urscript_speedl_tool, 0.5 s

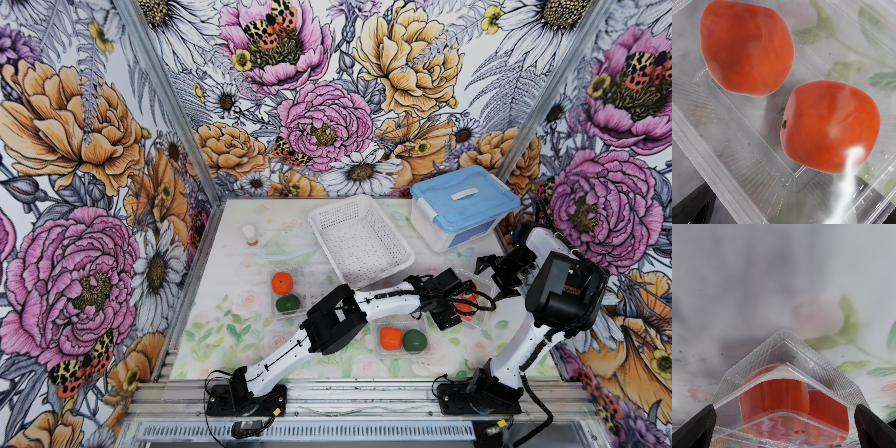R 478 819 423, -25 96 -8, 26 -1 -97, 94. L 345 856 368, 57 80 18, 29 1 -96, 93. Camera 891, 0 77 64, 100 0 0

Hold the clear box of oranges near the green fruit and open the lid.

speedl(in_tool([-0.018, 0.014, 0.008, -0.06, -0.06, 0.03]), a=5) # right
rq_move(19) # right
speedl(in_tool([0.011, -0.004, 0.004, 0.03, 0.01, 0.00]), a=5) # left
rq_move(66) # left
